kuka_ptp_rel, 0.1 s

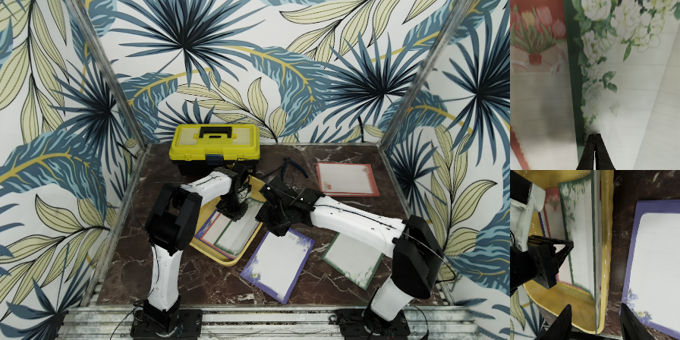R joints 49 97 75 -40 -4 81, 263 18 136, 23 39 -89, -47 -76 -46, 46. L joints -26 119 84 -54 6 3, 339 119 22, -6 -10 -99, -50 -86 11, 0. Camera -112 55 883, 62 -1 -78, -1 -100 1

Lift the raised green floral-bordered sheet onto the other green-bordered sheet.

R: PTP_REL {A1 0.08, A2 1.18, A3 -0.40, A4 1.69, A5 0.02, A6 0.18}
R: GRIP(47.2)
L: PTP_REL {A1 -0.10, A2 0.00, A3 -0.03, A4 0.03, A5 0.33, A6 -0.06}
